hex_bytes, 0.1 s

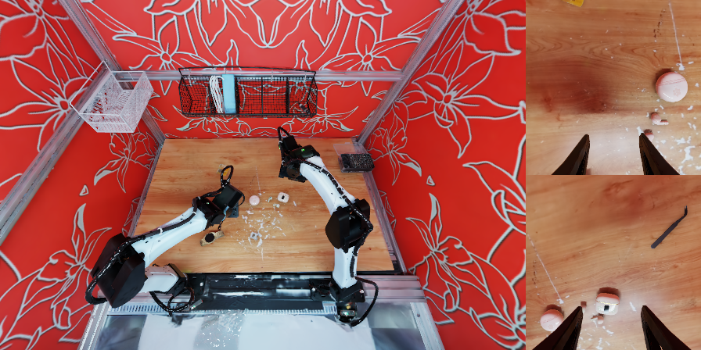R 131 721 428, 4 96 29, 97 3 -22, 60. L -137 771 301, 5 88 47, 100 -5 0, 53. Camera 850, 1 86 51, 100 -1 0

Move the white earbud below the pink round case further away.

8798167B48218807CB62B7C88957DF8127827FE81F
